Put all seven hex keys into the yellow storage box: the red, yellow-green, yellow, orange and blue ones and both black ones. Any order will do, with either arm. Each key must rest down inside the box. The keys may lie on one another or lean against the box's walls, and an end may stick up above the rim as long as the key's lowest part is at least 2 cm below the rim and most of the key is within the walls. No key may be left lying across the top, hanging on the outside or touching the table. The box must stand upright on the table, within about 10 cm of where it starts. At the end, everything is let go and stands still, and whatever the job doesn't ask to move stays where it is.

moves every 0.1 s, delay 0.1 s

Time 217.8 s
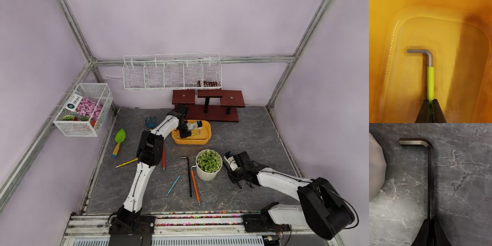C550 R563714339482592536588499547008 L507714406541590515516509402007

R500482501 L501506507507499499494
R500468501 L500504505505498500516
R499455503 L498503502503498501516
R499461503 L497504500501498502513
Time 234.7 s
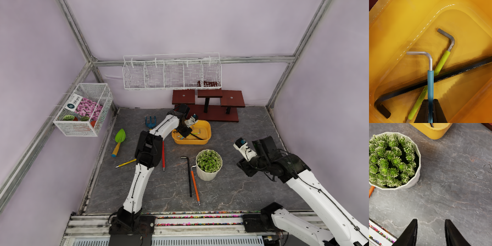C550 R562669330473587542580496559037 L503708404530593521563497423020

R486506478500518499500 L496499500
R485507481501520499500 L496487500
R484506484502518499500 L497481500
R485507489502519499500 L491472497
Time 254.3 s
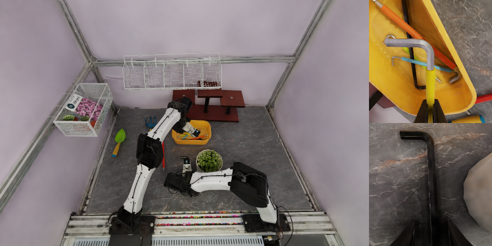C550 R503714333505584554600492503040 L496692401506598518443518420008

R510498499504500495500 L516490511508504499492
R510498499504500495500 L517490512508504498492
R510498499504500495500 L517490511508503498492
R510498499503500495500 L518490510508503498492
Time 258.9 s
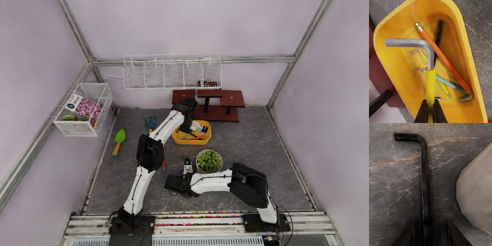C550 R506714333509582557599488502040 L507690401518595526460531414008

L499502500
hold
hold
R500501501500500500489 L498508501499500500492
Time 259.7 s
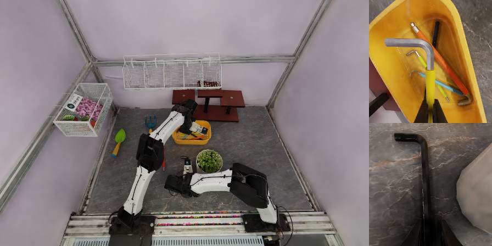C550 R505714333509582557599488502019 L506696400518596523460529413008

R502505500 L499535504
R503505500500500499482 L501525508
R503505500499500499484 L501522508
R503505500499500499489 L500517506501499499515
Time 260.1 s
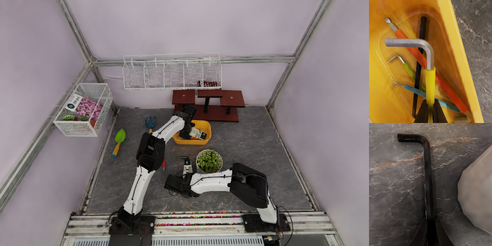C550 R505714333508582557599489502011 L506705400518596523460528413008

R504505499499500498490 L499513504501499500515
R503505499499500499490 L498510503500499500513
R503505499 L497511501
R503505499 L497509500
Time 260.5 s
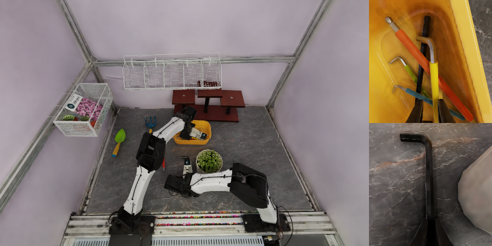C550 R505714333508582557599489502011 L507706401519595525461531413022

R503505499 L496509500
R503502499 L496494499
R503500499 L497479499
R503500499 L498478499
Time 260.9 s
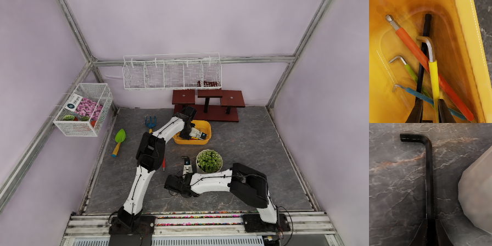C550 R505714333508582557599489502011 L506704401518595524461530413022

R503499499 L500467500
R503499499 L498466496
R503498499 L497460494497500502500
R503498499 L497473494496500502500
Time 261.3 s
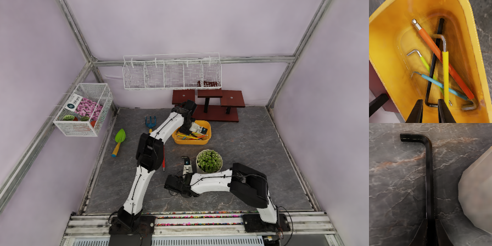C550 R505714333508582557599489502011 L507690404521594529462535414022

R503497499 L484490482494497503500
R502497499 L472505471491494505500
R502496499 L463504465491491504500
R502496499 L474484481499493501500
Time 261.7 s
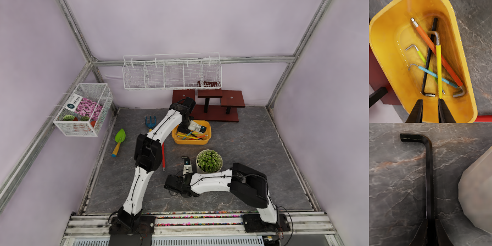C550 R505714333508582557599489502011 L500691396515597519464523410022

R502495499 L475472487504492499522
R501494499 L473475487505491499522
R502494499 L465486478502490501512
R502494499 L472490484502492501500
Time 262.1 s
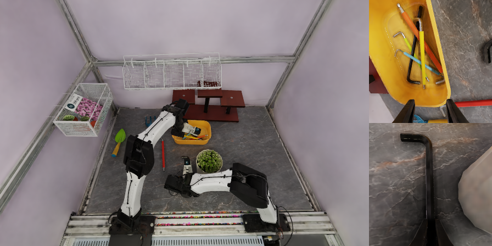C550 R505714333508582557599489502011 L491686389515597521472524407044

R502489499 L472489486503491501500
R501484499 L472489485504491501500
R501479498 L465491478502489501500
R501479498 L472490485503491501500
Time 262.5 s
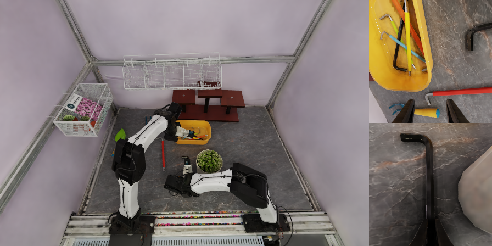C550 R505714333509582557599488502011 L482685381512597521481523405044

R500468498 L472489486503491501500
R497458499 L470492484503491501500
R495448499 L464495477502490502500
R493450501503501504490 L471493483502492502500
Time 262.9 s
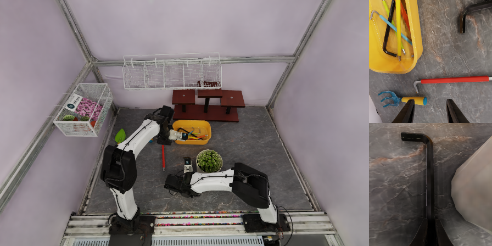C550 R507710332512584554599484503010 L472684375510597522490523403044

R493444501504501504490 L472492485503492502500
R495440500504501504490 L471494483503491502500
R496434499504501503490 L464498475501490502500
R497440500505501504490 L470495481501492502500
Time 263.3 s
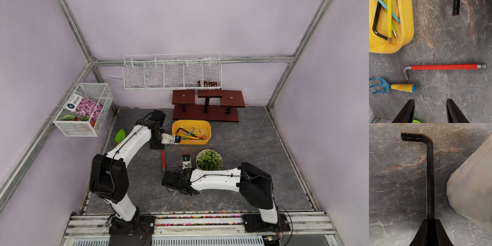C550 R505699331511584553599485503010 L463683368508597523499524403044

R491446508504498503490 L471494483502492502500
R485454516502496502490 L469496480502491502500
R478456524501494501490 L463500473500490503500
R482467522501495500490 L471498480501492503500
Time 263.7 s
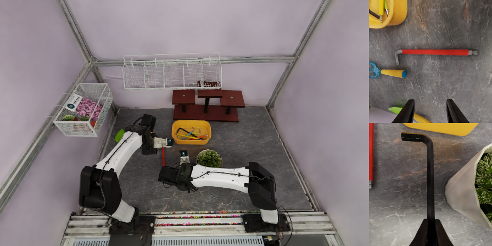C550 R500686333506584554599489507010 L453683361505597525509525403044

R484481527500492497490 L472497481501493502500
R484489530499490495490 L470500478500492502500
R477488537498487496490 L464502473500491502500
R479485533499489499490 L473499479500494502500
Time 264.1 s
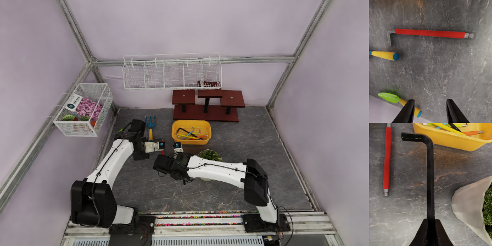C550 R494685341505586551598486515010 L443683354502596527519526405044

R481484534499487499490 L474499478500495502500
R483485535499485498490 L472501477499495502500
R480486541498483499490 L466504471499493502500
R485488534499487499490 L475502477499496501500
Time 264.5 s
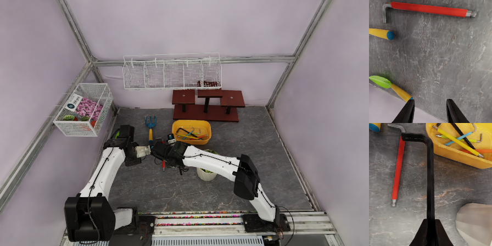C550 R488683351500588547595485528010 L433682348498596528529528409044

R490488533499486499490 L477503477499497501500
R493488533499484499490 L476504476499497500500
R492487538499482500490 L470507470499495500500
R493487532500486501490 L478504477
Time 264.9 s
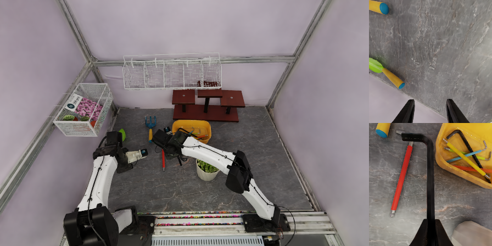C550 R487683361495590543590485541010 L423683340495596529539529412044

R499488535500485501490 L485506482499500500500
R503489536500482500490 L487508485499501500500
R502489537500481501490 L487510485499500499500
R508489542501481502490 L491506490
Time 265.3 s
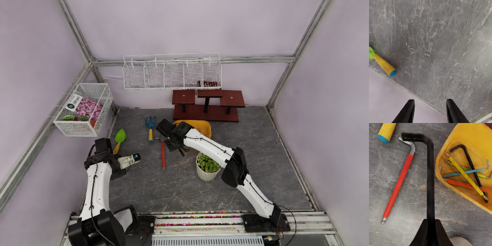C550 R488683372490592539583486554010 L417686334493596528544528415044

R513490541501480502490 L498501497500503500500
R515490539501479502490 L502499501500504501500
R517488538502479503490 L502499501500504501500
R519489537502479504490 L502499501500503500500
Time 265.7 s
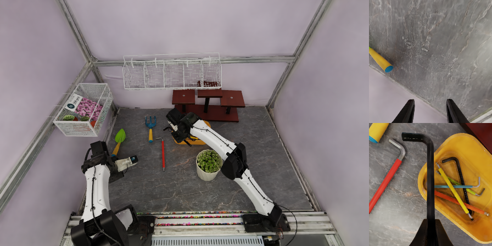C550 R496684385485593534573487567010 L416686333494596528544528415044

R522490534502479504490 L502499500500503500500
R514489526503483505490
R515489525504484505490
R514489523504485505490
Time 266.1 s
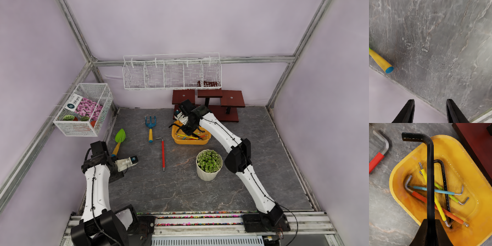C550 R507685394482594529563489577010 L416686333494596528542528414044

R514489521504485506490
R512486521505487506490
R511487519505490506490
R506484517506492506490
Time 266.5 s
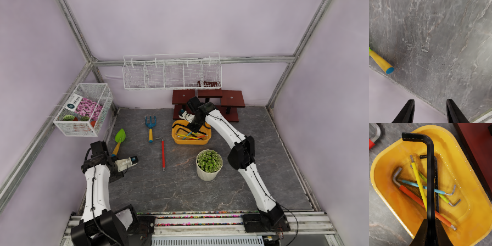C550 R514687398478594525554490584010 L416686333494596528542528414044

R502485514506493506490
R499485512506494507490
R500485512505495507490
R501481513506496507490
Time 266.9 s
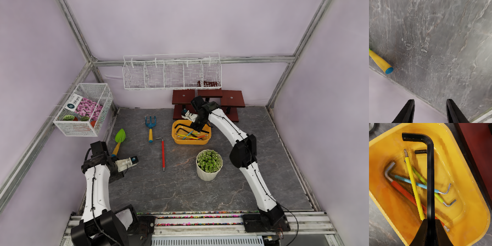C550 R517691400477595522550492586010 L416686333494596528542528413044

R500475515507496507490
R500476514507497507490
R498477513507497507490
R496479510506498507490
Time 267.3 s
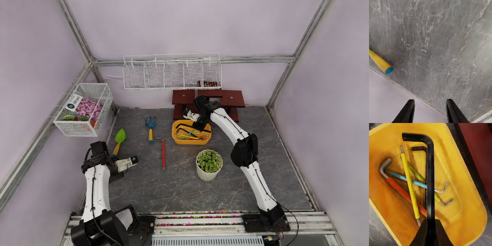C550 R519690402476594523548491587010 L416686333494596528542528413044

R495479509506498506490
R494480508506499506490
R494479508506499506490
R494479508506499506490
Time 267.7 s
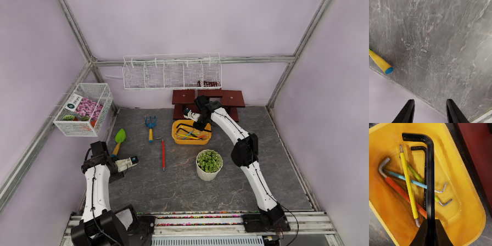C550 R519691402475594523547491588010 L416686333494596528542528413044

R495478507506499506490
R497479506505499505490
R498481504504500503490
R499484502503500502490
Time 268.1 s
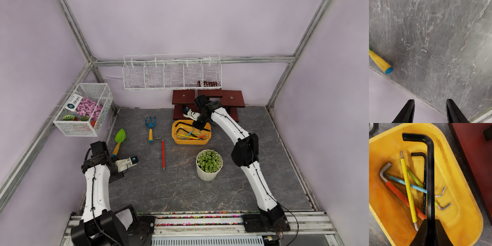C550 R518689403471593525547491588010 L416686333494596528542528413044

R499487501
R500491500
R500495500
hold
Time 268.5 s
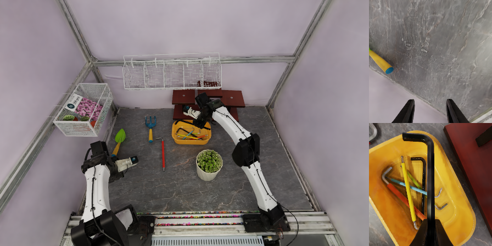C550 R518685404470591528547489588010 L416686333494596528542528414044

R500502498
R501503498
R501503499
R500503499
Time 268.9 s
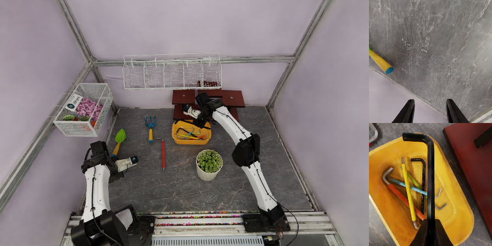C550 R518685404470591527547489588010 L416686333494596528542528414044

R500502500
R500503500
R500503500
R500503500
R500503500
R499509503501501502490 L505502505500497499505
R499516506502502503490 L509504509500493498505
R499529506502502503490 L517507517499486495500
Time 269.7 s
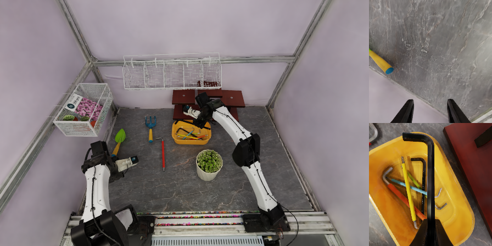C550 R518688403471592526547490588010 L418686334495596528542528414048

R498532508503502504490 L521511523498480494500
R497529509505502504490 L522512527498474493500
R496523510505502505490 L522512528499471494500
R496515511506502505490 L520511529499468494500
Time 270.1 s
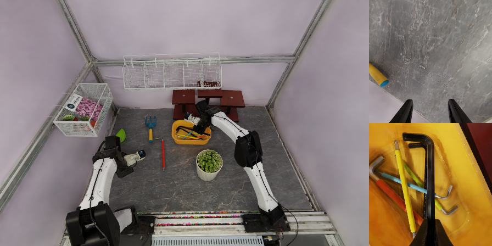C550 R519702402471592525547491588010 L428690340499597524556521420048

R496510510506502504490 L520511530499468494500
R499507506503502503515 L520512530499468494500
R499502505502501502515 L521513530499468495500
R500484504502501502513 L522513529499468495500
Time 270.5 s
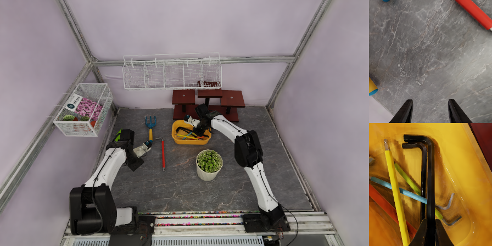C550 R517704405468590529548489587023 L437693349500598521575514435048

R502471501 L523514530499468495500
R509461495499502500500 L520513527500470496500
R516457487498503500500 L517513524500473497500
R522464480496504499500 L514512520499476498500
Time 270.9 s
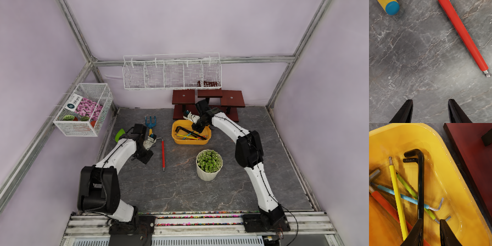C550 R517692406466588533548486586024 L446697357502598519589507455048

R530478474495505498500 L513512520499478498500
R536495467493506497500 L513512520499479499500
R540507463491507496500 L514513519499479499500
R528510476494506497500 L509511513499484500500
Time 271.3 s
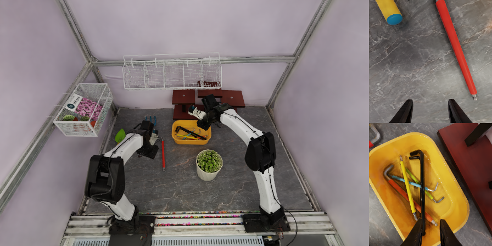C550 R526682397467589533552488585024 L452699363502598517596503472048

R527507481496506498521 L508512513499484500500
R529508479498507498521 L509513513498483500500
R536509471496508497511 L513515517498482500500
R529507480497507498500 L509513512498486501500
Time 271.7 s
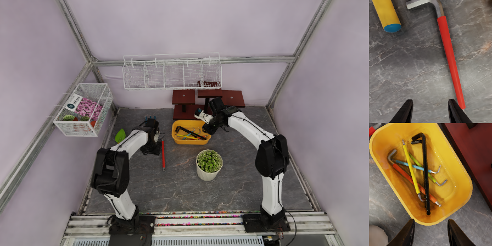C550 R534681389469590532555490583044 L457701368503598517599500485048

R528505483499507498500 L509514510497485501500
R531510480499507498500 L509515511497484500500
R538515470496508497500 L513518515497483500500
R530512479497506497500 L508517509496486501500
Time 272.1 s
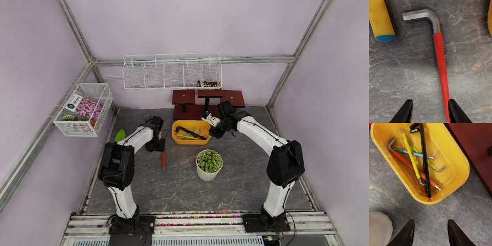C550 R543679382471589534560489580044 L462703373503599517600497498048

R529509481498506498500 L506517505497488501500
R530513478498506498500 L504517503497489501500
R537518469496507497500 L505519505497490501500
R529515477496506497500 L504517504497492502500
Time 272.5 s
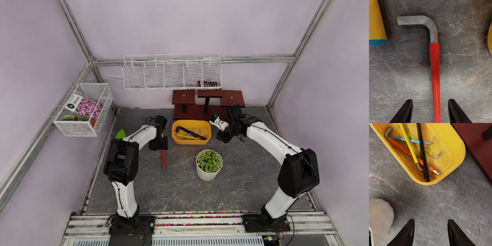C550 R552678375472589536564489576044 L464706375503599515600496507048

R528513479497506497500 L501518501498495502500
R530516476497506497500 L499517499499496502500
R538522468495507497500 L498520499499497502500
R529518475496505497500 L497520496498498503500
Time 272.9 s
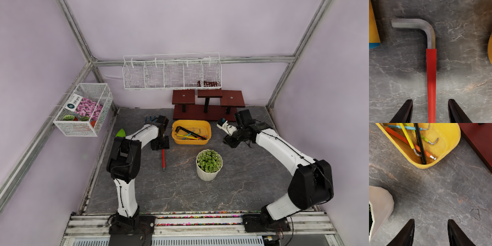C550 R560678368474589538568489572044 L466708377503599516599495510048

R526516478497504498500 L497522494497498503500
R524519478496503498500 L496522492496498503500
R527523474494504498500 L496521493496498503500
R524521476495503498500 L496521492496499503500
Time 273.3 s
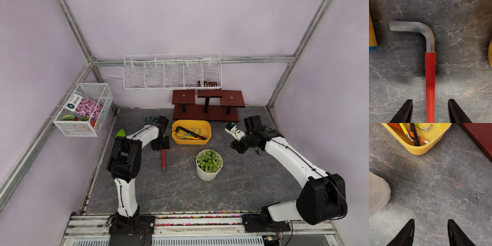C550 R568679363477588541572488568044 L466709377504599517599495511048

R517519480495502498500 L496520492496499503500
R513521482494501498500 L496519492496499503500
R511522484494501499500 L496518492496499503500
R510523485494501499500 L496518492496499503500
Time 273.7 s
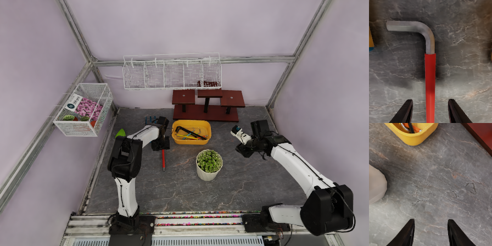C550 R573680359478588542574487566044 L466710377504599516599495511048

R509522486494501499500 L496517491496499503500
R508520488495501499500 L496518491496499503500
R507520488495501499500 L496515492497499503500
R508520487495501499500 L497509496498499503500
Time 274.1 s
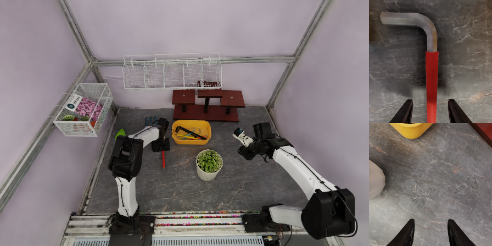C550 R575682357479588542575487565044 L466714375503599513599496511048

R506518489495500499500 L498502500
R504517491495500499500 L498500502
R502516493495500499500 L498500502
R502517493495500500500 L498499502
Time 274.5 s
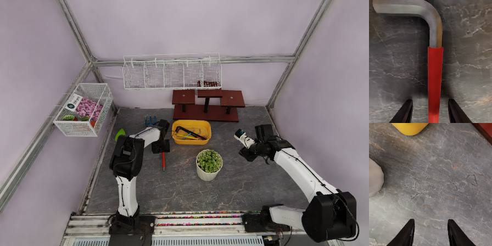C550 R576682356479588542575487565044 L465715375501599513599497512048

R502517493495500500500 L499500501
R501517492494500499500
R501514493495500499500
R501510496496500499500
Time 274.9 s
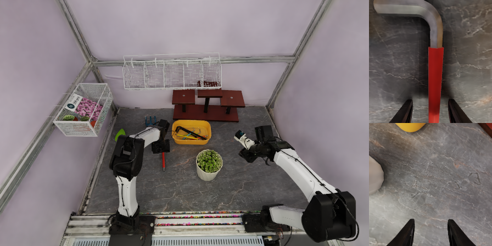C550 R576684355479589541575488565044 L465715375501599513599497512048

R500508497497500499500
R500507498
R500504498
R501502499
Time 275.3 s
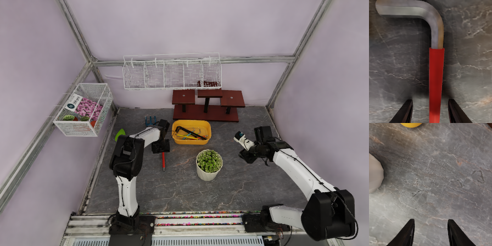C550 R576686354479590538575489565044 L465715375500599513599498512048

hold
hold
L500500500500500499460
L500500500500500499460
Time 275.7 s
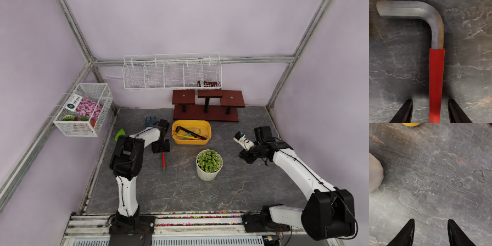C550 R577686354479590538575489565044 L465715375500599513599498512030

L500500500500500500470
L500500498500500500487
L500500499500500500488
L499500499500500500488
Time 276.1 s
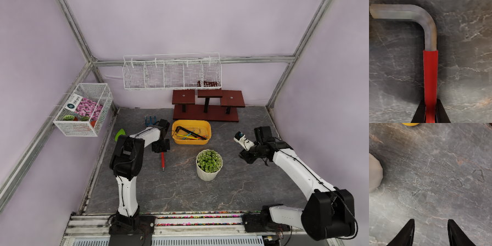C550 R577686354480590538575489565044 L465715376501599514599498512013

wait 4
L500486498
L500472498
L506451502501496498490
L512430506503492496490
L523425515507485493490
L532429516509481490490
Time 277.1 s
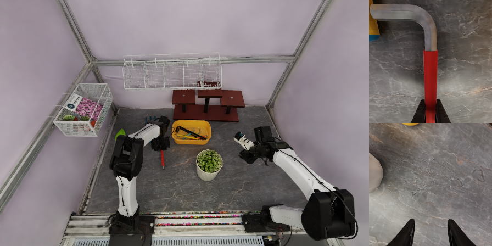C550 R577686354480590538575489565044 L467704377500599513598498518013

L536444513507477488490
L537456510505475487490
L537463511504473486490
L538469514503473485490
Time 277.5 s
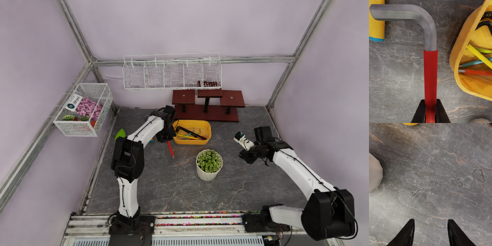C550 R577686354480590538575489565044 L478690382505598521592487538013

L539476515502473485490
L539478515502473484490
L539479515502473484490
L540477516503473483490
